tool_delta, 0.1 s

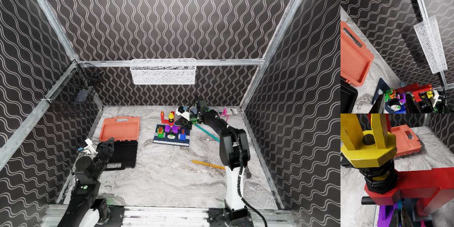R 23 713 546, -89 43 12, 15 4 99, 5. L -320 646 383, 17 9 98, 47 -88 0, 28. Camera 870, -2 75 66, 100 3 0

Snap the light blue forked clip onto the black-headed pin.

R493503492500500500495 L500500500500500500501
